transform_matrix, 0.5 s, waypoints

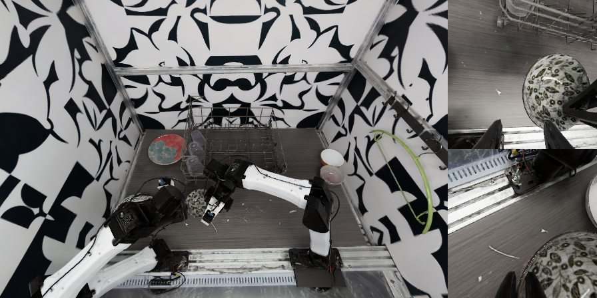R 140 112 165, -32 45 -83, 48 84 26, 8. L 133 219 223, 50 -19 -85, 9 -96 27, 40. Camera -129 63 888, 63 -1 -78, -2 -100 0
right matrix: -0.815 0.480 -0.325 0.140 0.315 0.837 0.447 0.112 0.487 0.262 -0.833 0.165; gripper: 0.008
left matrix: 0.862 0.087 0.499 0.133 0.207 -0.959 -0.192 0.219 0.462 0.269 -0.845 0.223; gripper: 0.040

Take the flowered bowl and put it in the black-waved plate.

right gripper: 0.000
left matrix: 0.843 0.094 0.529 0.139 0.222 -0.957 -0.184 0.219 0.490 0.273 -0.828 0.228
